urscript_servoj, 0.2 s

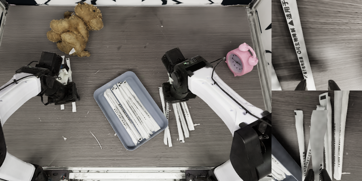R joints 26 101 72 -62 -1 17, 281 -172 78, -2 0 -100, 14 -99 0, 8. L joints -8 102 59 -42 14 -15, 294 212 23, 0 -26 -97, 10 -96 26, 27. Camera 52 -29 843, 32 0 -95, 0 -100 0
servoj([0.4456, 1.7551, 1.2598, -1.0787, -0.0115, 0.3020]) # right
rq_move(231) # right
servoj([-0.1459, 1.7716, 1.0284, -0.7350, 0.2500, -0.2654]) # left
rq_move(174) # left

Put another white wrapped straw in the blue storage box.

rq_move(237) # right
servoj([-0.1952, 1.7391, 1.1209, -0.8732, 0.1191, -0.3154]) # left
